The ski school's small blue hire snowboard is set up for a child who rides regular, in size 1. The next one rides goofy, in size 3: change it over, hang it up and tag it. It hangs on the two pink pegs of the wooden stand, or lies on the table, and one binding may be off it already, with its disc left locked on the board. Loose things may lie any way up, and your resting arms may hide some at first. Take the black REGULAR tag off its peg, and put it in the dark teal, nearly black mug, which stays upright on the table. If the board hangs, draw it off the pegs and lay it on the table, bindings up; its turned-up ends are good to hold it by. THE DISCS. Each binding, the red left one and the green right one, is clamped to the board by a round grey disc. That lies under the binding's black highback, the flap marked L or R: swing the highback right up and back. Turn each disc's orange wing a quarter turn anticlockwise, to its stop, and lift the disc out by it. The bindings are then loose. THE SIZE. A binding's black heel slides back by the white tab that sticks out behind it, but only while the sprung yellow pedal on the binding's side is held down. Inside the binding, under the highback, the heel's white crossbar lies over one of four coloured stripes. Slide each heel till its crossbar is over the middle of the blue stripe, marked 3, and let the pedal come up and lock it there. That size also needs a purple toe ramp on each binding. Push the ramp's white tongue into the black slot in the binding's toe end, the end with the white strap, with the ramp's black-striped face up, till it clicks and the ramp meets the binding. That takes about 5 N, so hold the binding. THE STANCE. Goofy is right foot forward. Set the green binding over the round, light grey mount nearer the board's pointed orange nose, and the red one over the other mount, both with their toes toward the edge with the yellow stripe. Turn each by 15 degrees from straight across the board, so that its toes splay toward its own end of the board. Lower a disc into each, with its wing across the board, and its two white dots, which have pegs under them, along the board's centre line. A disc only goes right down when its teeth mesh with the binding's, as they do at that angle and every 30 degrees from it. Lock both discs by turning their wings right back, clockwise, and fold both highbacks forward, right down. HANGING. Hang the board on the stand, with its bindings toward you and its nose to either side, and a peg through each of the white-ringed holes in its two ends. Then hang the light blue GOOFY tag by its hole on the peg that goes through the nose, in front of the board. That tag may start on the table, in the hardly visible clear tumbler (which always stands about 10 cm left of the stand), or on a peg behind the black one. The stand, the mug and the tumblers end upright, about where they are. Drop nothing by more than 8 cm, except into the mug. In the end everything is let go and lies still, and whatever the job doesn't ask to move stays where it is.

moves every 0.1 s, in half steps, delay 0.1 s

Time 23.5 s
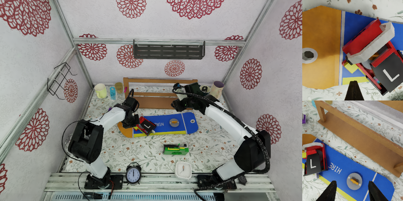C551 R534665381460574554581501558050 L473703363516597520597480516000

R470544451485492489492
R469558452484492486492
R459570445483490485500
R467558458484492486500
R471562462486494487500
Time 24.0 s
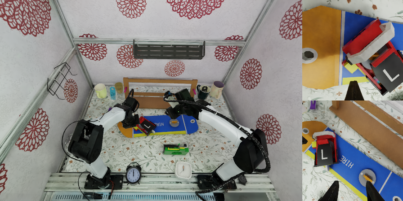C551 R525673371459579545575501566043 L473703363516597520597480516000

R472566467488496488500
R464578459488492488500
R473562469490494489500
R473560472492494489492
R471560473494496490492
